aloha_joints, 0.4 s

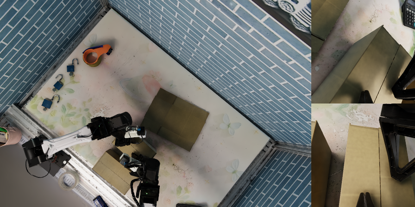R joints 32 85 59 -30 -32 -54, 266 -41 146, 13 70 -71, 98 1 19, 0. L joints -30 105 81 -40 37 7, 314 -1 146, -1 -70 -72, -73 -48 48, 0. Camera 445 -27 1355, 6 5 -100, 62 -79 0
[-0.532, 1.824, 1.412, -0.698, 0.654, 0.122, 0.00, 0.553, 1.483, 1.024, -0.519, -0.556, -0.945, 0.00]

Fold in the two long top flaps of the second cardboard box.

[-0.502, 1.812, 1.553, -0.916, 0.676, 0.169, 0.00, 0.538, 1.426, 1.128, -0.726, -0.561, -0.978, 0.00]
